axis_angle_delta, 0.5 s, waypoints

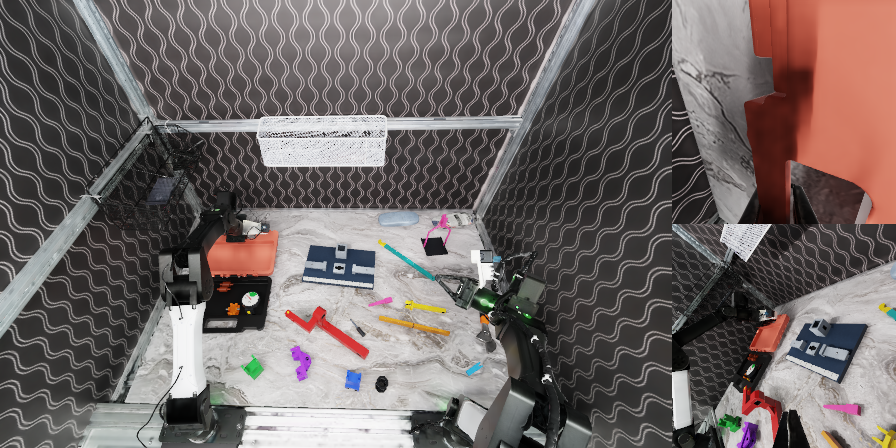R 300 -286 221, 62 77 -16, 45 -52 -72, 0. L 604 346 38, 50 3 -86, -86 -2 -50, 19. Camera -82 -44 870, 66 4 -75, 3 -100 -3

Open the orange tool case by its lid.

right position: 0.0 0.0 0.0; rotation: -0.01 0.18 0.98 0.5
left position: 0.0 -0.1 -0.4; rotation: 0.01 0.95 -0.31 1.5; gripper: 2.9
